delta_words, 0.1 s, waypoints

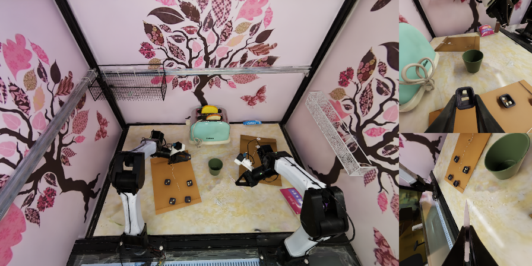R 184 760 341, -75 66 -10, 49 64 59, 9. L -79 794 506, 92 39 2, -2 10 -99, 31. Camera 907, 0 76 65, 100 0 0

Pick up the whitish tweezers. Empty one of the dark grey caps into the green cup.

R left 2 up 19 near 1 tipnear 35 cw 31 tipright 3 close 9 L right 18 up 7 near 6 tipaway 0 close 11
